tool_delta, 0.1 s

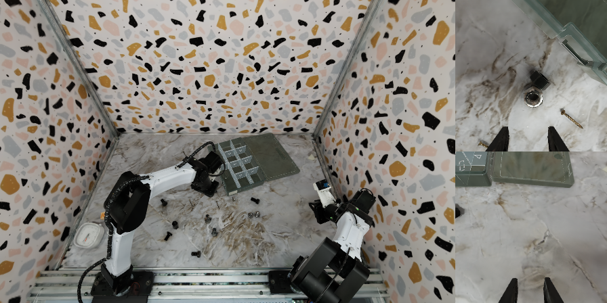R 346 760 382, -25 69 68, 94 0 35, 25. L -77 824 473, 10 97 21, 89 1 -45, 35. Camera 883, 1 76 65, 100 -1 0

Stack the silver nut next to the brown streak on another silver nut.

R500500500500500500501 L509502497499503500501
